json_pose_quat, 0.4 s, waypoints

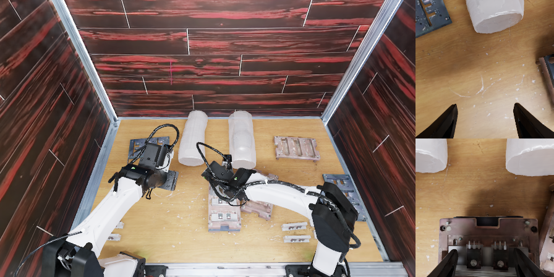R 290 -1 102, 50 6 -86, -1 -100 -8, 62. L 297 213 153, 46 -13 -88, -26 -96 1, 61. Camera -111 57 890, 63 0 -78, 0 -100 -1
{"right": {"position": [0.290, -0.001, 0.102], "rotation": [0.036, -0.965, 0.017, -0.259], "gripper": 0.062}, "left": {"position": [0.297, 0.213, 0.153], "rotation": [0.036, 0.960, -0.129, 0.247], "gripper": 0.061}}

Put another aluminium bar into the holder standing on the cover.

{"right": {"position": [0.289, -0.003, 0.125], "rotation": [0.033, -0.966, 0.013, -0.255]}, "left": {"gripper": 0.062}}
